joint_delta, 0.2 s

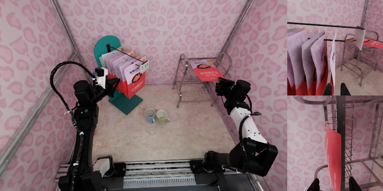R joints -20 73 62 1 -16 88, 417 -411 347, 98 -7 -17, -17 2 -99, 37. L joints 7 62 68 -4 48 -6, 335 219 449, 75 -66 2, -66 -75 7, 13. Camera -145 95 870, 66 -2 -75, -3 -100 0

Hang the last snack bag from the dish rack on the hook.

R500512507507509498499 L500500500500500500501
